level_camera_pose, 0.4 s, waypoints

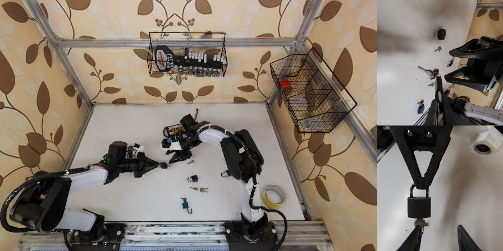R -94 801 456, -73 64 -23, -31 -1 95, 44. L -153 789 412, 85 46 26, 41 -88 24, 4. Camera 892, -1 78 63, 100 1 0
R476700364427564477469499595044 L462697353585546526541412524004

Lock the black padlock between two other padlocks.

R476703361428561466464509593043 L461696355583547530541412522000
